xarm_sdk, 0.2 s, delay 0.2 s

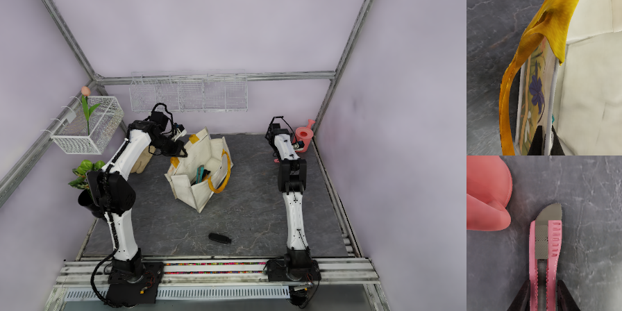R 542 -375 23, 14 -48 -87, -99 -15 -8, 27. L 439 144 190, 17 -50 -85, -37 -83 41, 5. Camera -124 -86 878, 63 1 -78, -1 -100 -2
right.set_servo_cartesian([541.9, -374.8, 22.7, -175.0, -29.7, -84.0])
right.set_gripper_position(247)
left.set_servo_cartesian([439.5, 144.2, 190.3, 154.2, -19.0, -15.1])
left.set_gripper_position(43)

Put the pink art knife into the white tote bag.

right.set_servo_cartesian([512.5, -340.1, 86.7, -175.2, -29.6, -83.9])
right.set_gripper_position(0)
left.set_servo_cartesian([439.5, 144.1, 190.6, 154.2, -19.0, -15.1])
left.set_gripper_position(0)
